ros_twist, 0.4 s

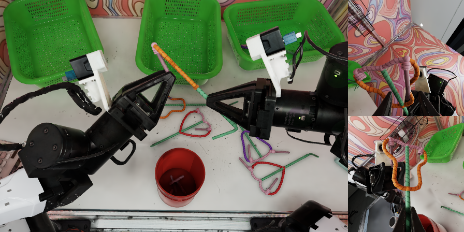R 188 -67 342, 27 93 -25, 73 -36 -58, 7. L 212 17 370, 57 -71 41, -68 -13 72, 34. Camera -16 15 690, 45 -3 -89, -1 -100 3

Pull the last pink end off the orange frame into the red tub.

right_twist: {linear: {x: 0.000, y: 0.000, z: 0.000}, angular: {x: 0.00, y: 0.00, z: 0.00}}
right_gripper: {position: 0.004}
left_twist: {linear: {x: 0.001, y: -0.003, z: 0.003}, angular: {x: -0.01, y: 0.00, z: 0.00}}
left_gripper: {position: 0.034}
